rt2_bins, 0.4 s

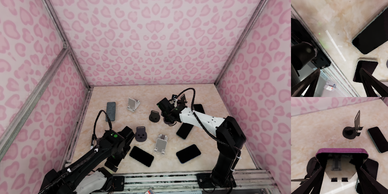R 391 -100 115, 64 -21 -74, -29 -96 2, 71. L 101 231 85, -7 7 -100, 87 -48 -9, 90. Camera -103 89 875, 64 -2 -77, -3 -100 0

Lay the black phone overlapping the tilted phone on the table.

0 137 128 143 128 120 125 84 128 128 128 128 128 128 0
